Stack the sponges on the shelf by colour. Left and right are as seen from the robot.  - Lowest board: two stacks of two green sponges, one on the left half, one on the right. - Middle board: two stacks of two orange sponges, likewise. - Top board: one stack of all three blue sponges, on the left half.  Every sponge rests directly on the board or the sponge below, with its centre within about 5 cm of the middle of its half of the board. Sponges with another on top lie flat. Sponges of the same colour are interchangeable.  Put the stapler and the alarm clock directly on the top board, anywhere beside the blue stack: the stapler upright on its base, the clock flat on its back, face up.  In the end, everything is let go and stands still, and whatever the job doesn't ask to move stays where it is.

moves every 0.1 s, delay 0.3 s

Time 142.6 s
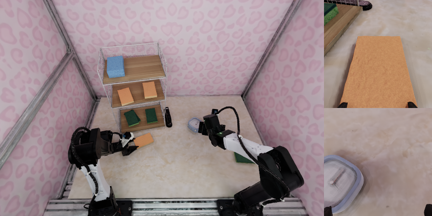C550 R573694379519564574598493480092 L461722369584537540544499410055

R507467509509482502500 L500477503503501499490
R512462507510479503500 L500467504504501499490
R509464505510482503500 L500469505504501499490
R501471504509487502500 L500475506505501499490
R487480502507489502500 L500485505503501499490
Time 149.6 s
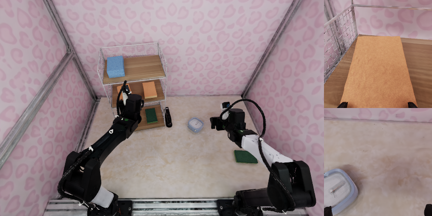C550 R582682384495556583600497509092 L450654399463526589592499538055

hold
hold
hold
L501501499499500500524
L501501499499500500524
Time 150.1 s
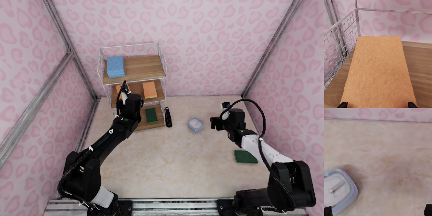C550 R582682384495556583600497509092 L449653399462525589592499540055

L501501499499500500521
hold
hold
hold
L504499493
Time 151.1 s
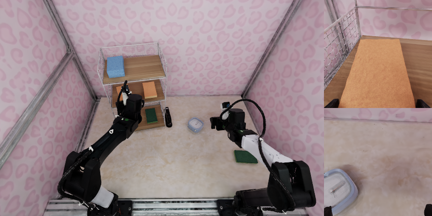C550 R582682384495556583600497509092 L450654398462526589592501540076

L522512473499510500500
L531522477498512500500
L533524482498513500500
L537524488499514499500
L538521491501515498500
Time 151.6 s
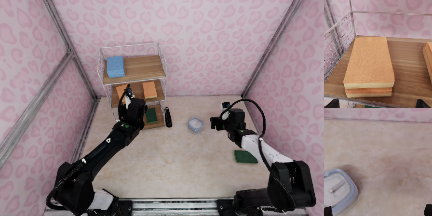C550 R582682384495556583600497509092 L457650389468524592594499533076

L541521492502516498500
L532516494502513498500
L532519496501513499500
L535523498501514499500
L542532498500516500500
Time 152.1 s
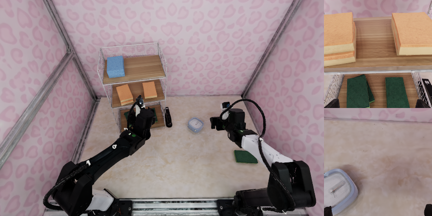C550 R582682384495556583600497509092 L471659384483527595598501517076

L535529498499514500500
L534527498500514500517
L536524499501514499517
L541528498501516499510
L535526497500514500500
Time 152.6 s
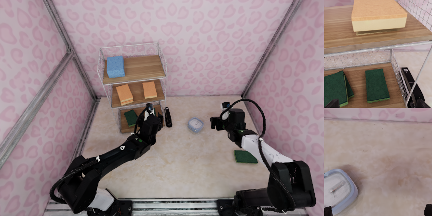C550 R582682384495556583600497509092 L483667383497527596600500503080

L533526497500515499500
L535524498501515499500
L542528498501517499500
L534525496501515500500
L534524495501515499500
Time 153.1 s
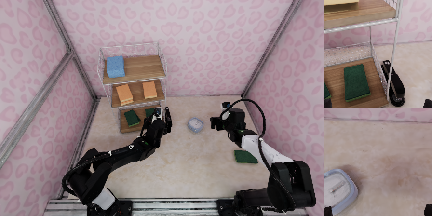C550 R582682384495556583600497509092 L495675383511527596599500489092

L535522496502516498500
L542527497502518498500
L534523496501515499500
L536519496502515498500
L539513497504516497500
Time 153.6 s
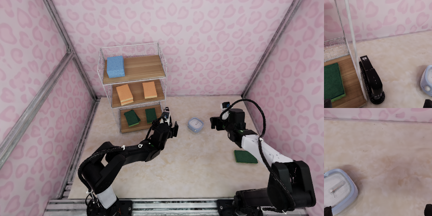C550 R582682384495556583600497509092 L507685384525528593597500474092

L545516499504518496500
L536512498503516497500
L536511498503516497500
L538509499504516496500
L542512500504517496500
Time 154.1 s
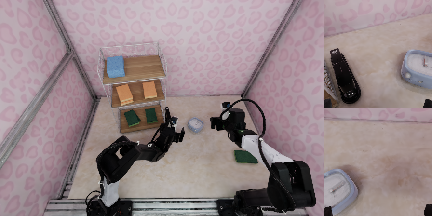C550 R582682384495556583600497509092 L520697383539531587591501459092

L537514497503516497500
L530512497503514497500
L525507499503513497500
L523505501503511497500
L519504501503510497500
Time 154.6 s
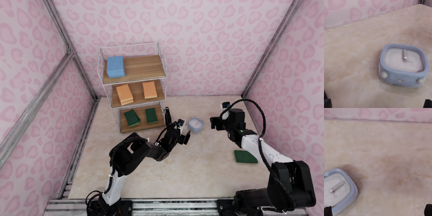C550 R582682384495556583600497509092 L531705384551530580584500446092

L517504499503509497500
L514504499503508498500
L512504499502507498500
L511503500502507498500
L511503501502507498500
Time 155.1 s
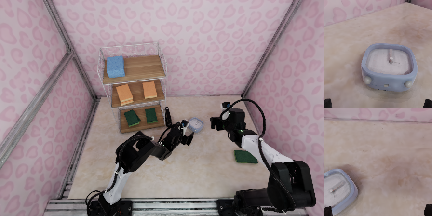C550 R582682384495556583600497509092 L538708385559529575579499439092

L509502501502506498500
L506501500502504498500
L503500499502504498500
L503499499502503498500
L503499499502503498500
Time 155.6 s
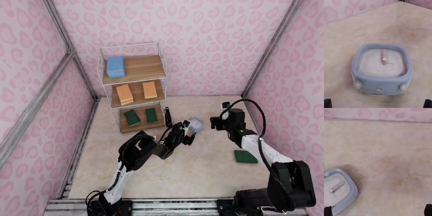C550 R582682384495556583600497509092 L541710386562529573576499435092

L502500499502503498500
L502500499502503498500
hold
hold
hold
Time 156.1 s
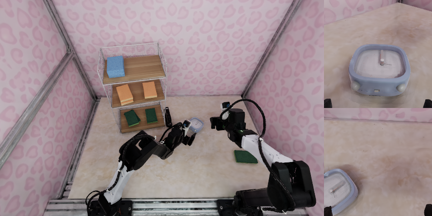C550 R582682384495556583600497509092 L542710386564528572575499434092

L499502498
L499503498
L498504499
L498504498
L503512504
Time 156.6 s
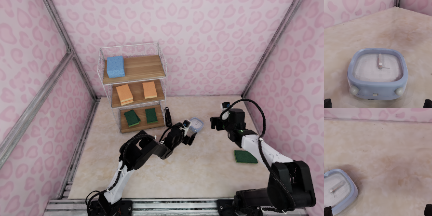C550 R582682384495556583600497509092 L542709386566525571574499432092

L508520510499502501500
L512522514
L513516517
L513503515502502499500
L513496514502502498500
L512495512
L511496512
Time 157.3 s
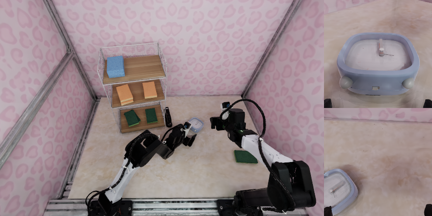C550 R582682384495556583600497509092 L544719389566528570573499431092

L511499512
L511500512
L510502511
L510503511
L510504511
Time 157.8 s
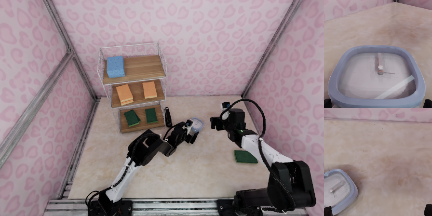C550 R582682384495556583600497509092 L549717393568525569572499430092

L510504511
L507503508
L504503505
L502502503
L502501503
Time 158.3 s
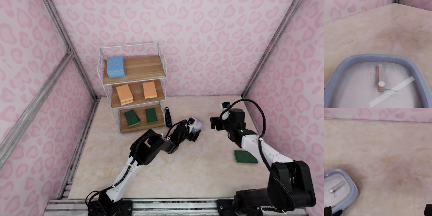C550 R582682384495556583600497509092 L553718396568524569572499430092

L502500503
L502499503
L502499502499500501485
L501500501499500501485
L500500501500500501488
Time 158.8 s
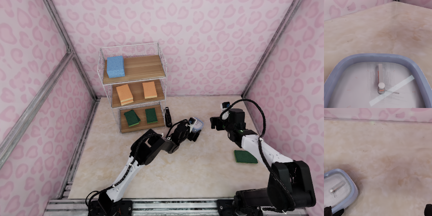C550 R582682384495556583600497509092 L553719397568525569572499430092

L500500500500500500488
L499497500500500500488
L500495500
L500490500
L499485500
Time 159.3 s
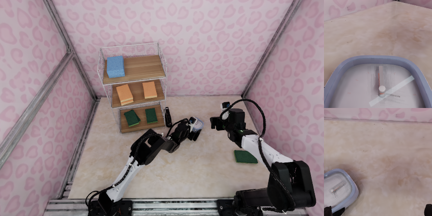C550 R582682384495556583600497509092 L554719397568526569572499430090

L499475500
L499466500
L499466499
L500467500
L501468501503500497490
L502468501504500496490
L502468501504500496490
L502468501504500496490
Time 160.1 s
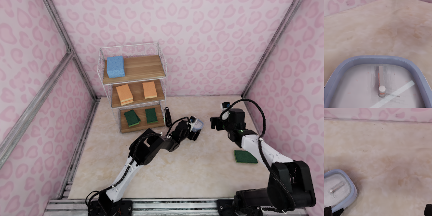C550 R582682384495556583600497509092 L553718397567531568572499430090

L502468501504500496490
L502472502505500496490
L501483501503500497490
L500496500
L499504499
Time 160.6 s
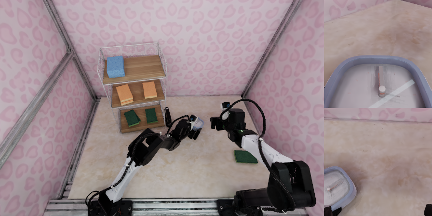C550 R582682384495556583600497509092 L553713397567530568572499430090

L499504499
L500503500
hold
hold
L501502500
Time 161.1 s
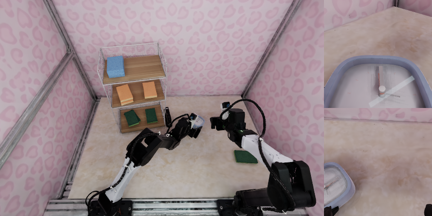C550 R582682384495556583600497509092 L553710397567528569572499430090

L500503500
L500503500
L500504500
L492484499500496500490
L484464499499493500490
L475444494499489501490
L471423491500487500490
L466416489501485499490
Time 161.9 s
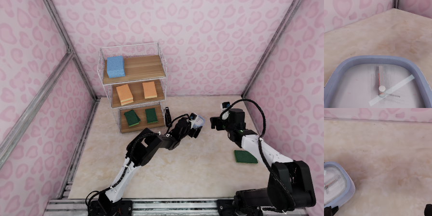C550 R582682384495556583600497509092 L553710397567527569572499430090

L463425486499484499490
L459443483496484502490
L458456480493484504490
L457461477492484504490
L457459476493484504490
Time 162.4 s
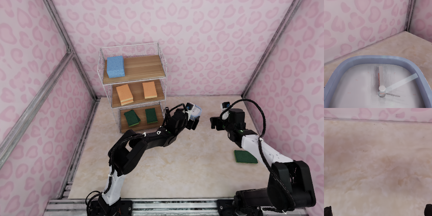C550 R582682384495556583600497509092 L541678395558521579581499441090

L455458476494484504490
L453457476494484504490
L452457477495484503490
L452454478495485503490
L451448480497485502490
